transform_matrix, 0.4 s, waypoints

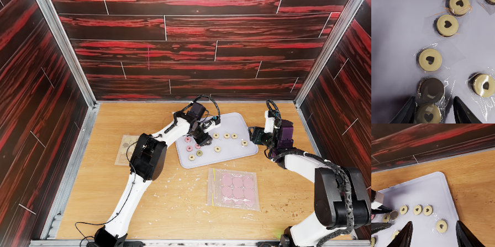R 447 -254 138, 84 21 -49, 6 -95 -30, 53. L 481 -50 18, 18 -49 -85, -90 -43 6, 46. Camera -126 52 899, 63 0 -78, 0 -100 0
right matrix: 0.534 0.063 0.843 0.447 -0.220 -0.952 0.211 -0.254 0.817 -0.298 -0.494 0.138; gripper: 0.053
left matrix: 0.398 -0.901 0.175 0.481 -0.755 -0.430 -0.495 -0.050 0.521 0.064 -0.851 0.018; gripper: 0.046

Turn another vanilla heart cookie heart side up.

right matrix: 0.533 0.063 0.844 0.447 -0.220 -0.953 0.210 -0.254 0.817 -0.298 -0.494 0.138; gripper: 0.054
left matrix: 0.362 -0.904 0.229 0.488 -0.726 -0.427 -0.539 -0.055 0.585 0.029 -0.810 0.056; gripper: 0.047
